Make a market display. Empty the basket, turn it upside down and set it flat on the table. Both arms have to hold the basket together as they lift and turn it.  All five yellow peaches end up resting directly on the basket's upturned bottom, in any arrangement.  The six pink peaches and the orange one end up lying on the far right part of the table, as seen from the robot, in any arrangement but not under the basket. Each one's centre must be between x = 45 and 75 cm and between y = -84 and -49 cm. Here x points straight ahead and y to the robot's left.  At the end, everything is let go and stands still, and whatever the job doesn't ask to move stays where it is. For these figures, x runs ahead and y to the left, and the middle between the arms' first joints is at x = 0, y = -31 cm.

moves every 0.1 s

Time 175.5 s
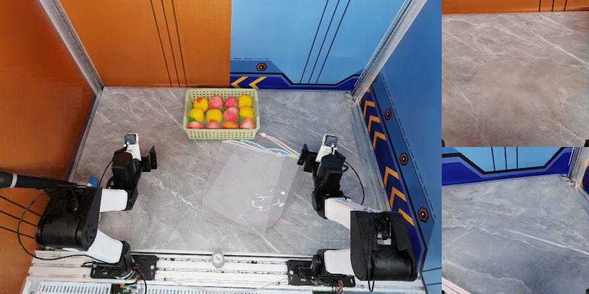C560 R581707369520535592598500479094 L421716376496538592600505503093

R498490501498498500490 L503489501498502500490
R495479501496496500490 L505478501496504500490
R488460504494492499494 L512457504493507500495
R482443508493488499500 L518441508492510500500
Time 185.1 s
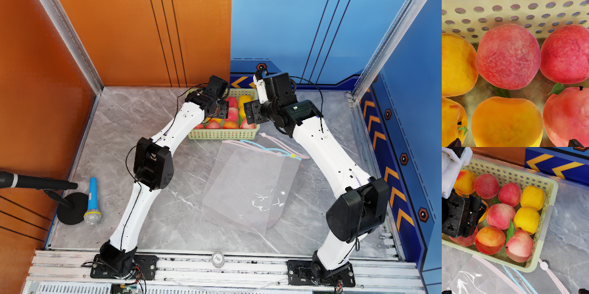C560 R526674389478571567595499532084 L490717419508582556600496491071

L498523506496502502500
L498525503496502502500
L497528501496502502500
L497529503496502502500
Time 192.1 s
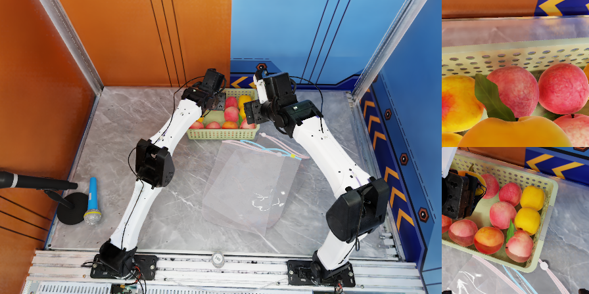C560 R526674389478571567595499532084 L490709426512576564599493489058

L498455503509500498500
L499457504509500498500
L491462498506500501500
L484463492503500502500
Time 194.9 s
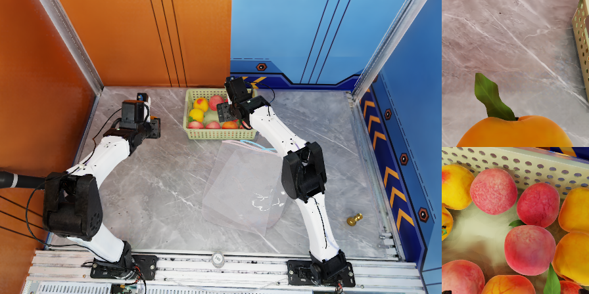C560 R505708412483578560596501527084 L431703393502571571600501496058

R500517498496502497500 L491544493489504500500
R502506495497502498500 L496543495490504499500
R502502495 L500548497489503499500
R502502495 L502548497488503499500
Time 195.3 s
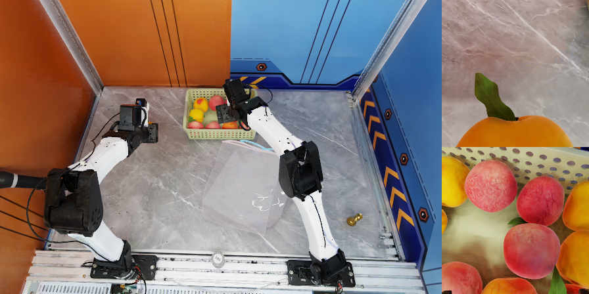C560 R505710412484580558597501526084 L429711392502575566600502495058

R502502495 L502543499490503499500
R502501496 L502540499490503499500
R501501496 L502535499492502499500
R501500498 L502531499493502499500
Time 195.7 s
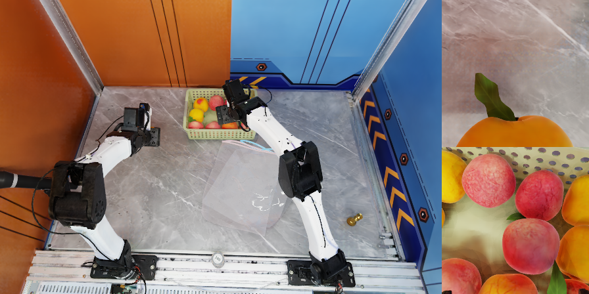C560 R505711411485581557597500525084 L429718391502579561600502494058

L501529500493502499500
L502528500493502499500
R500498500 L502528500493502499500
R500498501 L502526500494502499500
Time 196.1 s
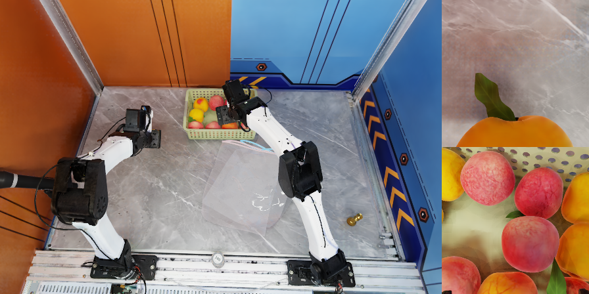C560 R505711411486581557597500525084 L429721391502581558600502494058

R500498501 L501524501495502499500
L502522501495502499500
L502522501495502499500
R500498501 L502520501495502499500
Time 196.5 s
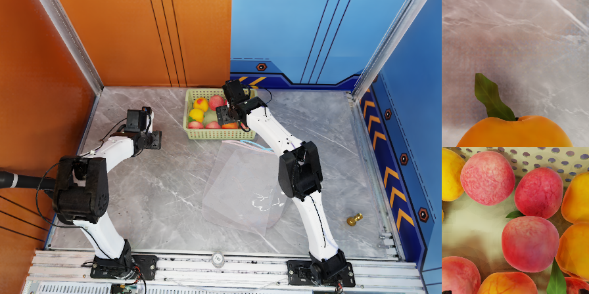C560 R505711411486581557597500525084 L429724391502582557600502494058

R500498501 L502518501496502499500
L501517501496502499500
L502516501496502498500
L502516501496501498500
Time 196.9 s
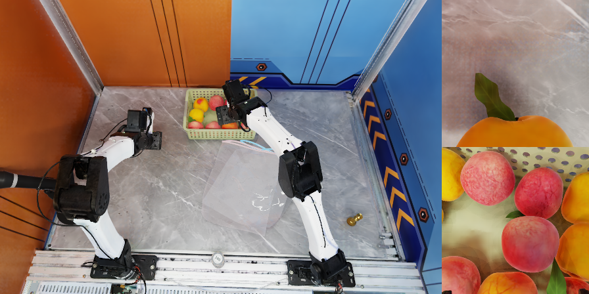C560 R505711411486581557597500525084 L429725390502583556600502493058

L501514501497501499500
L501507502
L501500503
L500498503
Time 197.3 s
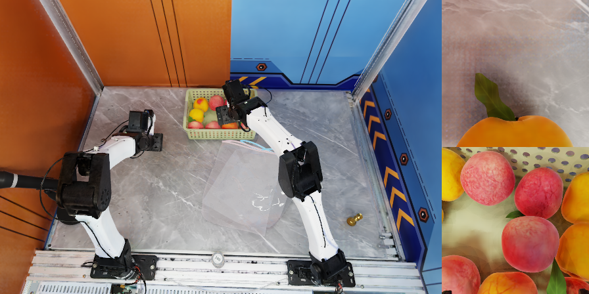C560 R505711411486581557597500525084 L430728391503584554600501492058

L500499502
L499501499
hold
hold
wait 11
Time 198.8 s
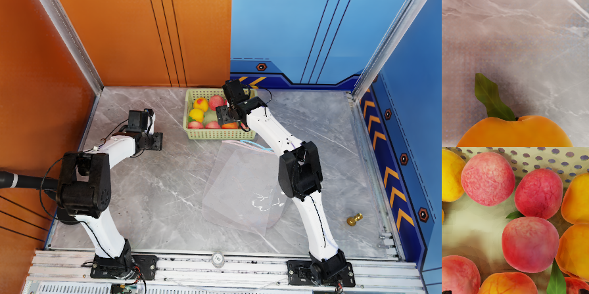C560 R505711411486581557597500525084 L429728391503584554600501493058

R500505508500501500488 L500501499499500500530
R501512516500502500488 L500500499500500500530
R501523523499503499494 L500500500500500500517
R505545525495505497500
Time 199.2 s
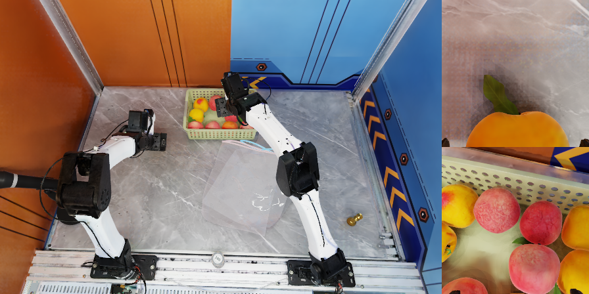C560 R503705417483576563597502524073 L429728391503584554600501493087

R509558518491505495500 L500491497
R511559511490505495500 L500483495
R509552503491504495500 L500474493
R505543501493503496500 L500464492
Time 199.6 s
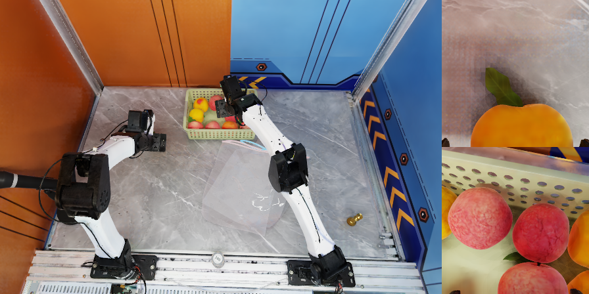C560 R503716423485578561598502522073 L429727389503585552600501493087

R503541500494502496500 L500451495504499500500
R502543500495502496500 L500443499506499500500
R503540497494502496500 L501454501506499499500
R504535496495502496500 L508457506507498499500
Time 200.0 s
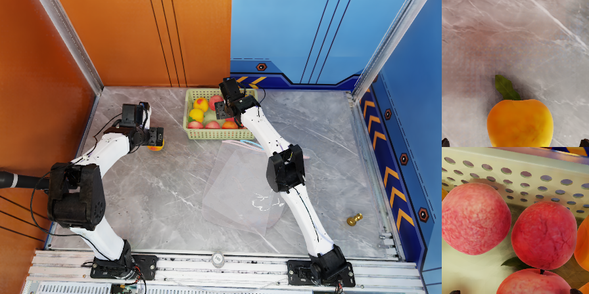C560 R503720424486579560598501521073 L429714389503582557600501493087

R504529497495502497500 L516460509507498499500
R504529497495502497500 L519460511508497499500
R504528496495502497500 L528463518509497499500
R505529495495502497500 L532471521509496499500
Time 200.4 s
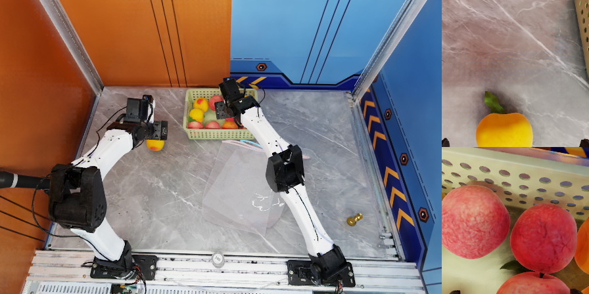C560 R503721424487578561598501521073 L436707393504579562600501493087

R505527495495501497500 L533478524509495499500
R504524494495501498500 L534488527508494499500
R501517494495500499500 L533495529507494499500
R500513495496500499500 L531494529508494499500
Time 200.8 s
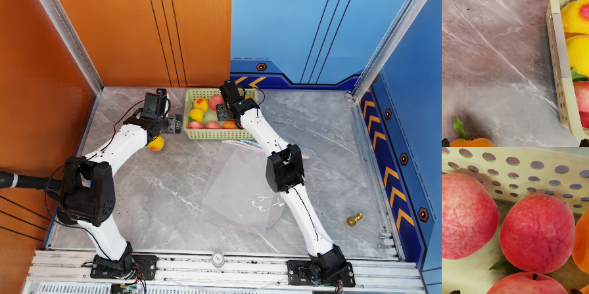C560 R504725425490579560598499519073 L447706399503575566600502493087

R500510495496499499500 L522489523508494499500
R500508494496499499500 L518487521508494498500
R500507494497499500500 L516486520507494498500
R500506495497499500500 L517488520507495498500
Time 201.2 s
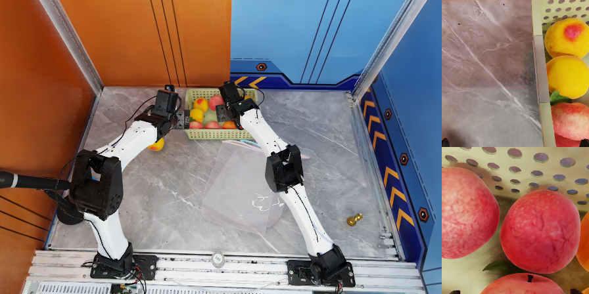C560 R503727424489580558598500520073 L453705404501572569600502496087

R501505496 L517491516506496499500
R503498499 L515492513505497499500
R503492505 L512491512505497499500
R502491506503501500500 L510490513505497498500
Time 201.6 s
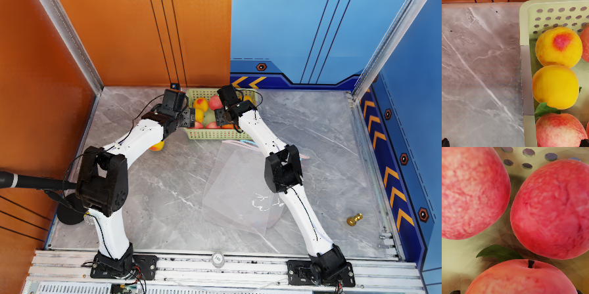C560 R503730421489583554598500521073 L457705406501571570600502497087

R502491507504501500500 L510490512505497498500
R501491507504501501500 L511491512505497498500
R501492506504501501500 L512491511505497499500
R500492506503501501500 L510491509504497499500
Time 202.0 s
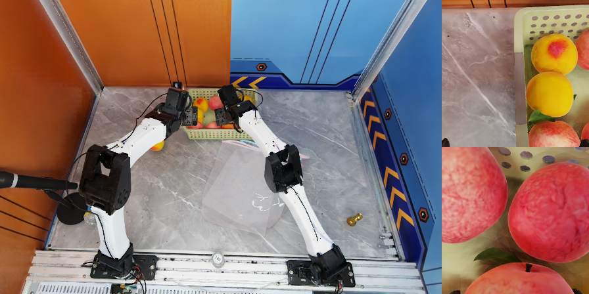C560 R503730422488583555598500520073 L459705408500570572600502498087

R501491504 L507491508504498499500
R501490503 L504491507504498498500
R501494502 L503492506503498498500
R500495502 L503492506503498499500
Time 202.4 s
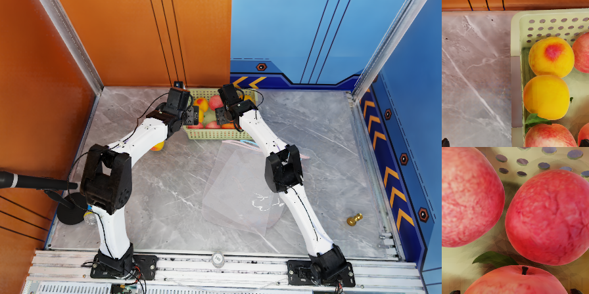C560 R503729422489582556598500520073 L460704408500569572600502498087

R499495501 L503493505503498499500
R499495501 L502494505502498499500
R499497501 L503496503
L502498502
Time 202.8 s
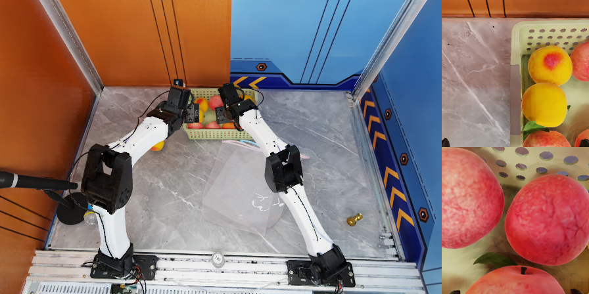C560 R503727423489582557598500520073 L461703410500567574600501500087

hold
R500503499
R500505499
R500505499
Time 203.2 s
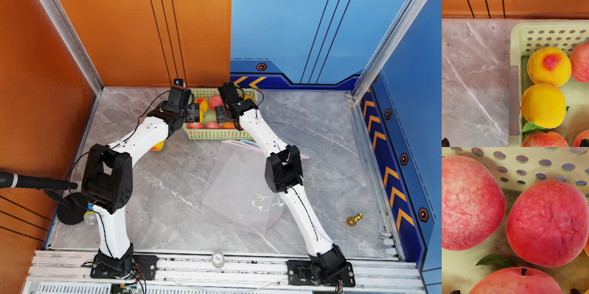C560 R503727423489581557598500520073 L461703410500567574600501500087

R500504499
R500503499
R500504499
hold
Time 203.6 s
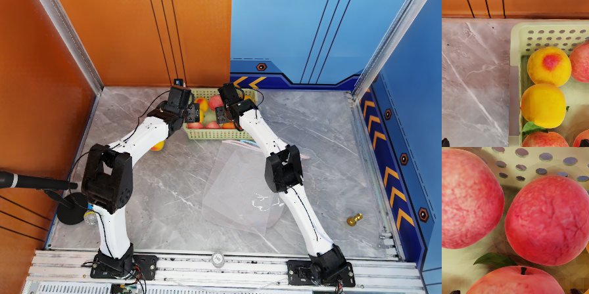C560 R503728422489582557598500520073 L461703410500567574600501500087

hold
R499498500
R499498500
R499498500
R499498500
R499497500
R499498500
R499498500
R500498500501500500495
